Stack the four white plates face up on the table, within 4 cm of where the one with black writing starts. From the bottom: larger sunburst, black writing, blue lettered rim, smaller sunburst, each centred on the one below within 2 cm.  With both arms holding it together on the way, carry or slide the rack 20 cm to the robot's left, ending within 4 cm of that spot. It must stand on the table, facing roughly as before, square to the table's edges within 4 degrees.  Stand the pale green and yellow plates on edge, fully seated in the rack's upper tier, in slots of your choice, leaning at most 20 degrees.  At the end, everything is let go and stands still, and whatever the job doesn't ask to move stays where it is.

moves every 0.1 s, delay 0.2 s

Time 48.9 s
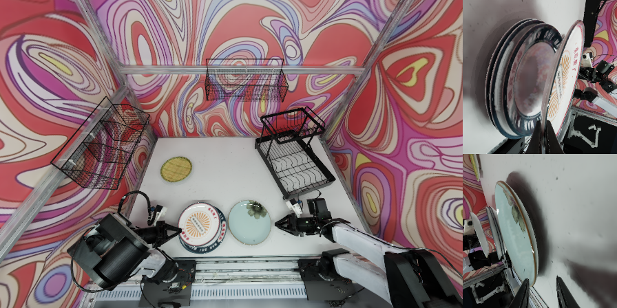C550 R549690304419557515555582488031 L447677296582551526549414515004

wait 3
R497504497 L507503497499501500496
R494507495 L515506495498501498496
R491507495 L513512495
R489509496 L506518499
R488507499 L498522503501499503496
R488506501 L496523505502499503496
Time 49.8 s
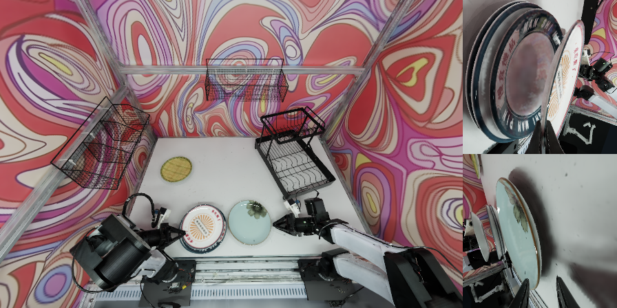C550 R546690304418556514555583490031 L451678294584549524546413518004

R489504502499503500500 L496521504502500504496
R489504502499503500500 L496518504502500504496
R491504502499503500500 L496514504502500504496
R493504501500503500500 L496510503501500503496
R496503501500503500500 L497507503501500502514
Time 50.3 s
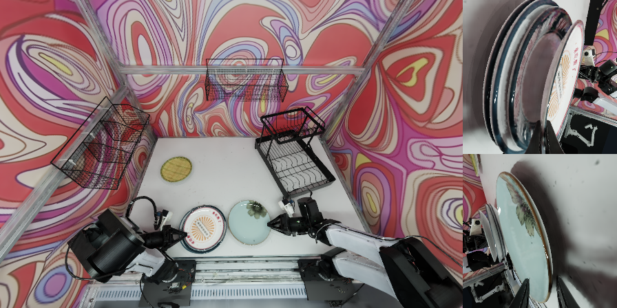C550 R540690305418556513555583489031 L452684294584549525546413518004

R499503500 L498504503500500502508
R501504499 L499503502500500502505
R502503498 L499504501
R502503498500501500468 L495504500
R502503498500500500468 L492504498501501503500
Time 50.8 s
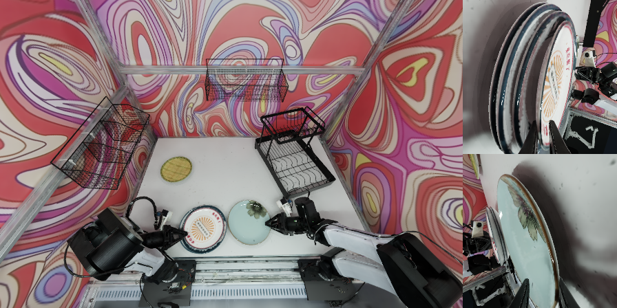C550 R538690306419556514555583488031 L451685295583549526545413518012

R501502497500500500487 L488503497501502503500
R500500497501499501494 L485503495500503503500
R500498498501499501494 L482500493500504503500
R499497499501499501495 L482499490499505504500
R499490499 L480493487499506504500
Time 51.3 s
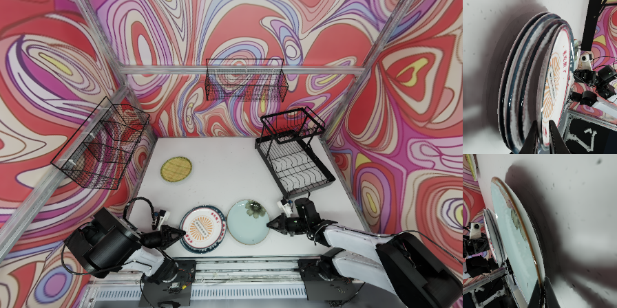C550 R539691305420558515556582487006 L449684296583548529544412518012

R499484499 L479488485499507504500
R499473500 L481487490499506507500
R497464502502498502495 L485489494500505511500
R496454509504499502495 L486498509499499513520
R496447515507499502495 L483506522499493513520
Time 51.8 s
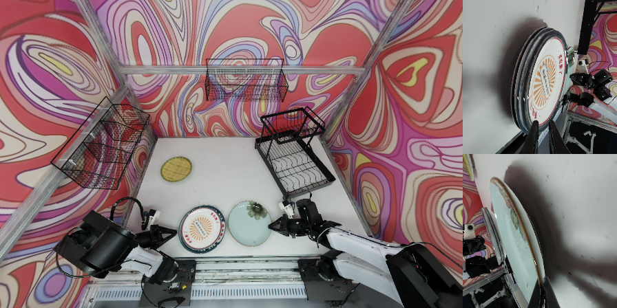C550 R540690303421560514558580484006 L441679295581549532545413518012

R496456513506499502495 L484510523498492510511
R502457515508500500495 L481515530499489508500
R508456517510501498495 L479517535499487508500
R511451521512503497495 L478519539500485508500
R514444524516503496495 L479517538500485507500
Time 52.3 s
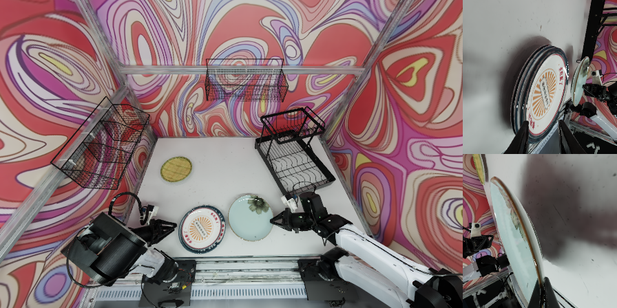C550 R541678306423561517560579484006 L440678301576553537548415524031

R516444523517503495495 L480515536501484507500
R519446522517503493495 L482513533501485507500
R515457516514502495495 L483510526502488507500
R516457516514502494495 L482509525502488508500
R518455516515502494495 L482508525502487508500
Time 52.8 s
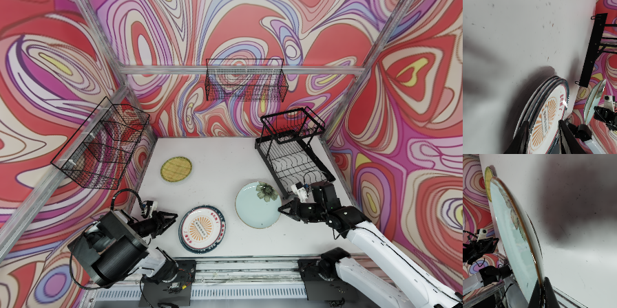C550 R548664314431566530566574489006 L438682312569555547543416534031

R521447520517503493495 L483507526502487509500
R515451518517502495495 L482505523502489509500
R515451518517501495495 L479505524502488509500
R517452517517502494495 L478505525502486509500
R521446521518503492495 L478505526503485510500
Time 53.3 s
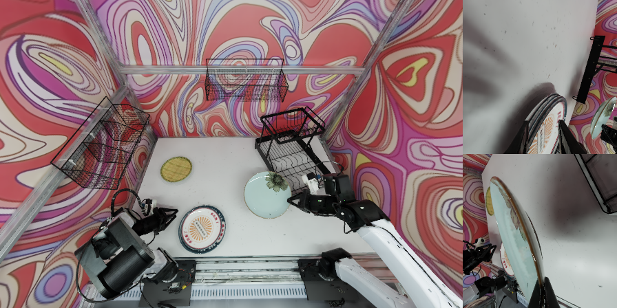C550 R556653319440569541573568491006 L436683317562556555538418542031

R516451519517502494495 L478503524503488510500
R516451520517502494495 L476503526503487510500
R518452520516503493495 L474504529503485510500
R521447523517504491495 L474505530503484511500
R517451520517503493495 L473503527504486512500
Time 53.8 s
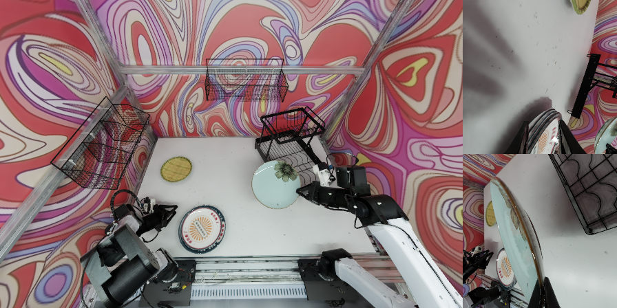C550 R563642324449570551579561495006 L435684322555557561531418548031

R517449520518503493495 L471500531504484512500
R519449520518503492495 L470499534505482512500
R522444523519505491495 L470499537505481511500
R518449521518504492495 L470497534506482511500
R518447521519504492495 L468493536506481512500
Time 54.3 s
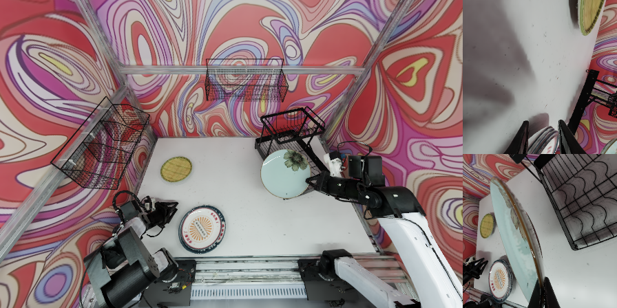C550 R570631330460569560585553495006 L434687327547559566523420555031

R519446521519505491495 L468492537506479511500
R523440523521507489495 L468491539506478511500
R518447519519505491495 L470491533506481510500
R519445520520506491495 L469488534507479511500
R520444522520507490495 L468485535508478511500
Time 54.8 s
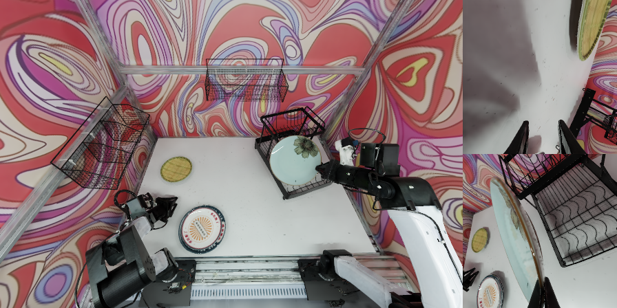C550 R577620336472566570590543496006 L432688334536561570515422561031

R523438526522508489495 L468483538508476511500
R525433530523509488495 L466484539508476510500
R527432532524509487495 L466483541509477510500
R527431534525509486495 L465481543511477511500
R522441526522507489495 L467476540513481512500
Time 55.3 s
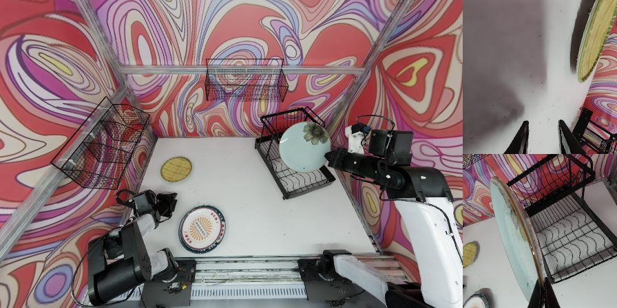C550 R583609343484561577594532494006 L429691340523566572505426567031

R522441529523507489495 L469477539514484512500
R523439533523507488495 L471480538514486511500
R525435540524508486495 L474485539513488510500
R522438534524507489495 L476485533512489510500
R523440535524506488495 L478485525511490510500
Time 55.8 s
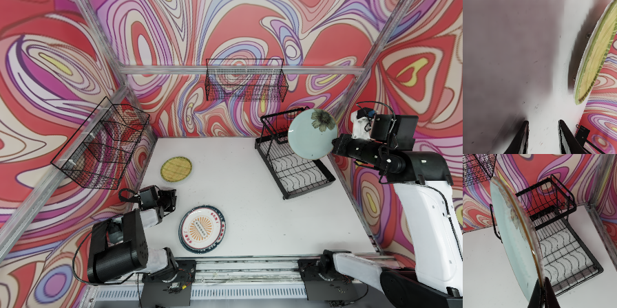C550 R590602353497557582598519490006 L427692347514566574499426567031

R524441536523506487495 L480485518509491509500
R526438543523507485495 L480485516508492509500
R522441536523506488495 L481485515508492508500
R523445536522506488495 L481485515508492508500
R524446536522506487495 L482486515508493508500
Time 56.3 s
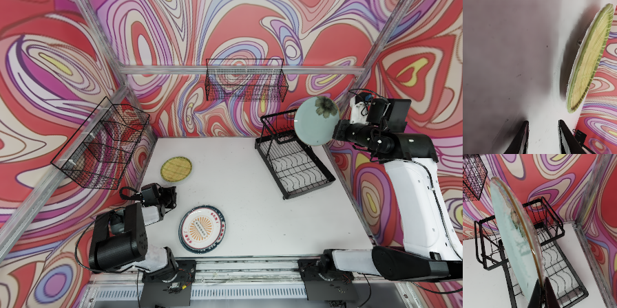C550 R596598367507552585599506488006 L425692351511564576498424565031

R526445543523507486495 L485486514508494507500
R522446536522506488495 L488486512507496506500
R521450535522506489495 L492486510506498504500
R520451536522506489495 L496488508505499503500
R520450539522506489495 L499492505504500501500
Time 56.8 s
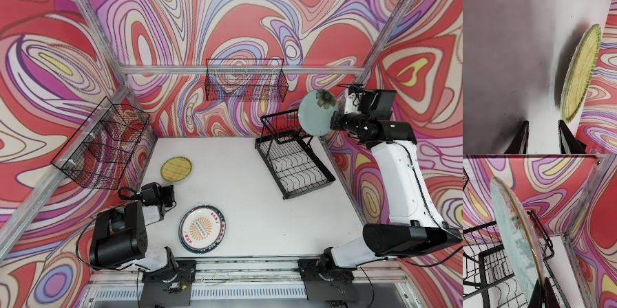C550 R602599380515549586599494486006 L422691353503562578499422562031

R518455541522506490495 L500495502
R515460536521507491495 L501497500
R514463526519507493495 L502499499
R509461521519506495495 L502500499
R510463517518506495495 L502500499
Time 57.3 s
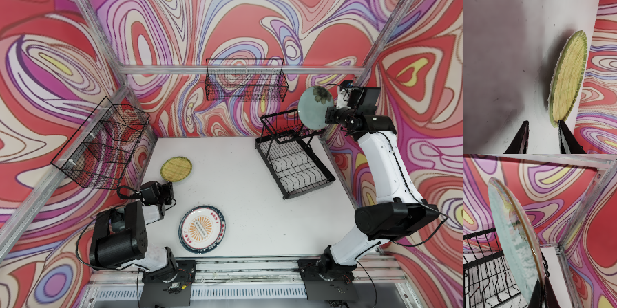C550 R605602394520544588598485485005 L420689355500559581500419559031

R509466517517506496495
R511466513516506496495
R509467512516506497495 L501501499
R506465511516505498495 L501502498
R505464511517504498495 L501502498
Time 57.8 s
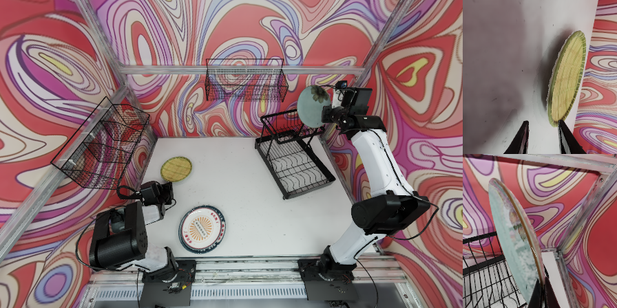C550 R605604399523542588597482484005 L420689355500559581500419559031

R504464511517504499495 L501502498
R504466511517504499495 L501502498
R504466512517504499495 L501502499
R505466511516504499495 L501502499
R506464509516504499495 L501502499
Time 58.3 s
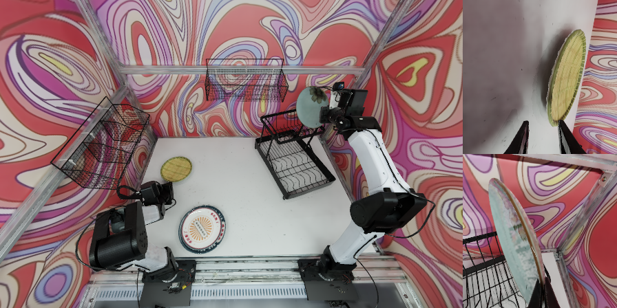C550 R605606401523541588597482483005 L421689355501559581500419559031

R506462507516504499495 L501502498
R507461505516504499495 L500502499
R507461505516504499495
R507461505516504499495
R506462504515504499495
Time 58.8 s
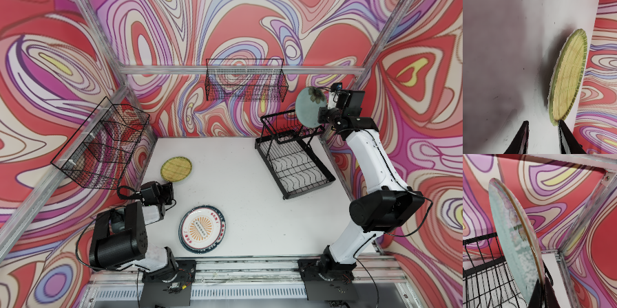C550 R604607402523541588597482483005 L421689354501559581500419559031

R505465504513503499495
R503470503511502500495
R501474502510500500495
R500477501508500501495
R499483500506500501495
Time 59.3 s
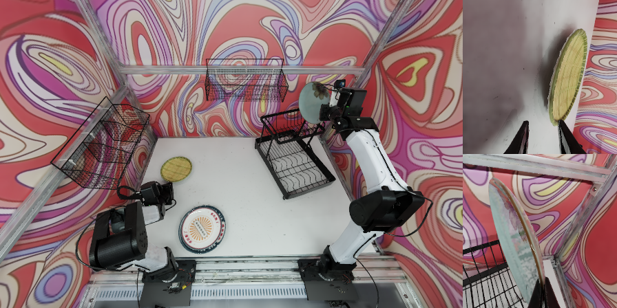C550 R606602404527534590596481478005 L421689354501559581500419559031

R499489498503499501495
R499494498
R499499498
R498500498
R499500498
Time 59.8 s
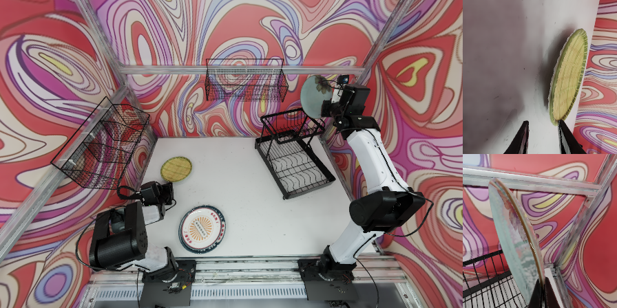C550 R606598404527528592596483477005 L421689354501559581500419559031

R499501498
R499501498
R499501498
R500501498
R500500498
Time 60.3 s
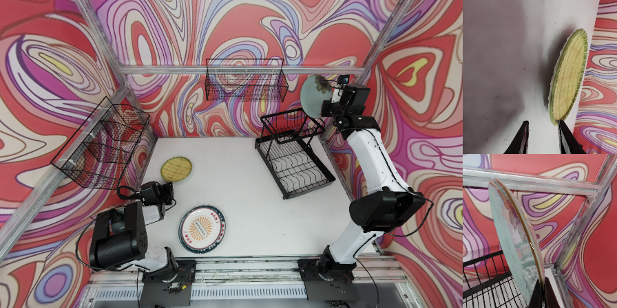C550 R606597404527528592596483477005 L421689354501559581500419559031

R500499498
R500498498
R500498499
R500497499
R500497499
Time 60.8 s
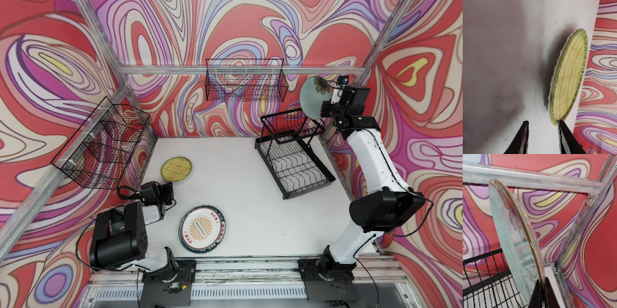C550 R606598404526530592596483478005 L421689354501559581500419559031

R504502498503502502495 L502504505
R507507498505503504495 L503508509
R506514499505503504495 L503509513
R506520502503502503495 L501504517
R505524506 L498500518
R504527506 L498500516
R503528505 L498500514
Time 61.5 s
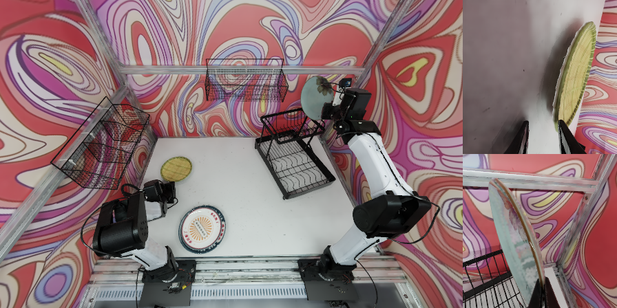C550 R606599402527527593596487476005 L422692358503560580500420560031

R503527504 L498500513
R503525503 L498500512
R503524503 L498499510
R503523503 L499499506
R503522503 L499499503
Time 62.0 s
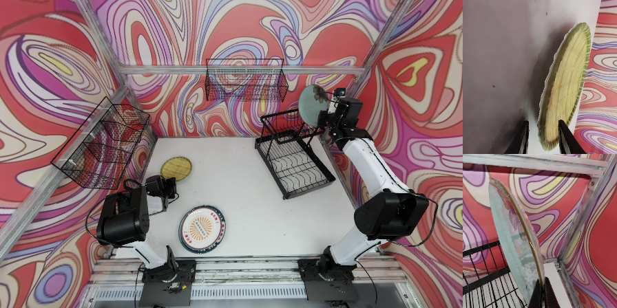C550 R607609403527529592596487476005 L422692364503559581501419559031

R503521503
R503520502
R503518502 L499500499499499500468
R503516501 L499500500499499501468
R503512501 L499499500500499501487
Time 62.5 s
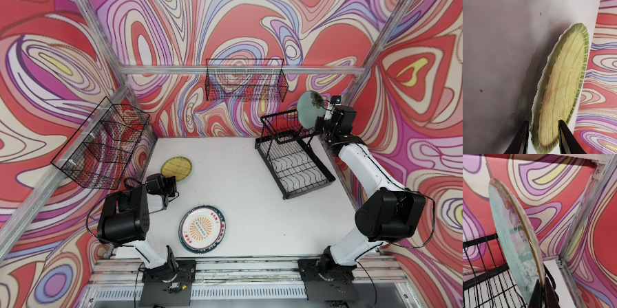C550 R607617403527528592596487476005 L422692365503559581500419559022

R503511501 L501507494496499500494
R503510501501501500517 L501508492496499499495
R503510501500501500517 L501507492496499499495
R503512500499501500514 L501500493496499499495
R503533501491501499500 L501493493497499499495
